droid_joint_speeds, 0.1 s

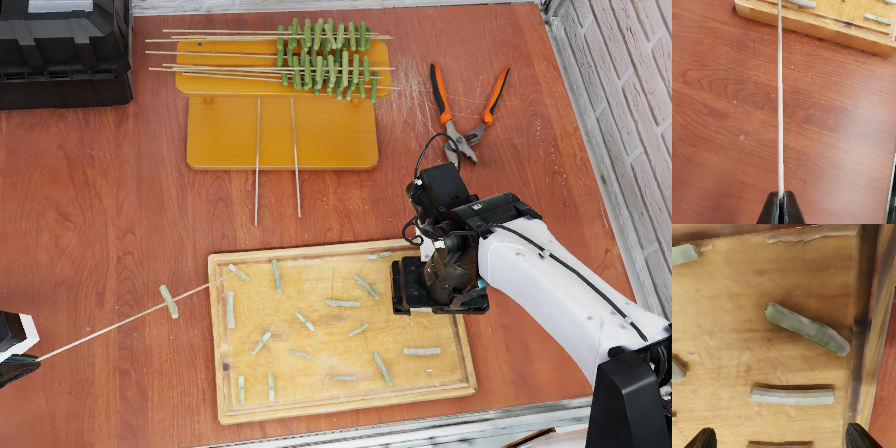R joints 19 88 55 -57 -2 18, 234 -222 61, -3 2 -100, 0 -100 -2, 68. L joints 35 61 34 -71 44 102, 157 268 103, 30 -63 -71, -90 -43 0, 1. Camera -4 -5 872, 40 -11 -91, -5 -99 10

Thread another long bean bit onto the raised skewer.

[-0.02, 0.01, 0.01, 0.00, -0.01, -0.05, 0.22, 0.00, 0.00, 0.00, 0.00, 0.00, 0.00, 1.00]
